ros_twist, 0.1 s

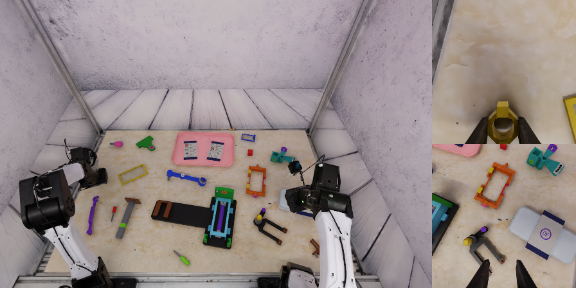R 246 -326 195, 55 14 -82, 25 -97 1, 26. L 421 453 21, 41 11 -91, 27 -96 0, 30. Camera -133 -67 892, 66 0 -75, 0 -100 0

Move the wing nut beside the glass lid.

right_twist: {linear: {x: 0.000, y: 0.000, z: 0.000}, angular: {x: 0.00, y: 0.00, z: 0.00}}
right_gripper: {position: 0.026}
left_twist: {linear: {x: 0.000, y: 0.000, z: 0.000}, angular: {x: 0.00, y: 0.00, z: 0.00}}
left_gripper: {position: 0.000}
